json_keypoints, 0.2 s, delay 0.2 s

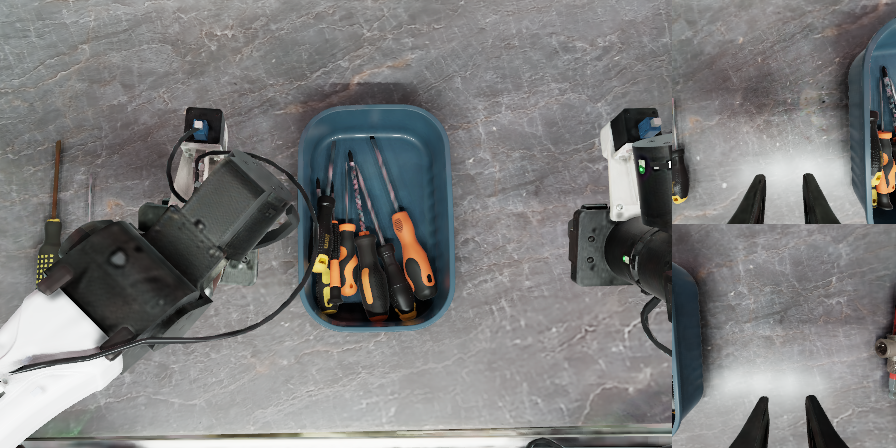R 256 -251 124, 33 6 -94, 3 -100 -5, 28. L 266 117 119, 39 2 -92, -7 -100 -6, 28. Camera 159 -1 777, 16 0 -99, -1 -100 0
{"right": {"points": [216.6, -257.9, 237.0, 255.3, -227.4, 124.9, 256.6, -275.2, 122.6]}, "left": {"points": [219.3, 114.5, 230.0, 264.0, 93.5, 118.0, 267.5, 141.3, 120.7]}}

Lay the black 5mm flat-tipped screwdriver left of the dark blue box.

{"right": {"points": [216.7, -257.9, 236.9, 255.3, -227.4, 124.9, 256.6, -275.1, 122.6]}, "left": {"points": [231.4, 54.7, 225.2, 268.8, 41.6, 109.4, 272.1, 89.6, 115.1]}}
